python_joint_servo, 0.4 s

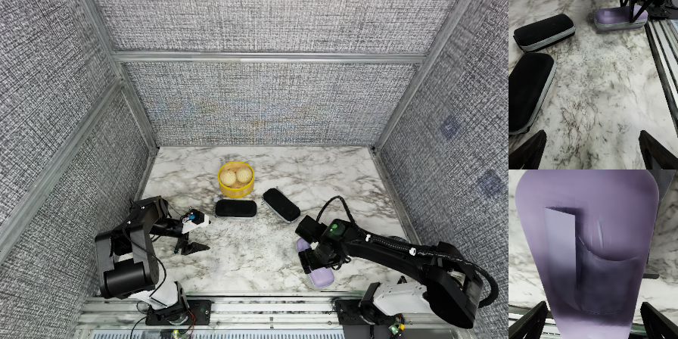R joints 48 78 45 -57 1 33, 138 -157 48, 1 -2 -100, 25 -97 2, 91. L joints 17 90 49 -67 54 111, 221 230 105, 6 -82 -56, -100 -8 1, 91. Camera -121 68 877, 64 -1 -77, 0 -100 0
right.servo_j([0.830, 1.367, 0.784, -0.991, 0.012, 0.581])
right.gripper.move(0.091)
left.servo_j([0.292, 1.565, 0.864, -1.175, 0.936, 1.929])
left.gripper.move(0.091)

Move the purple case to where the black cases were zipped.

right.servo_j([0.819, 1.396, 0.720, -0.888, -0.006, 0.570])
right.gripper.move(0.092)
left.gripper.move(0.092)
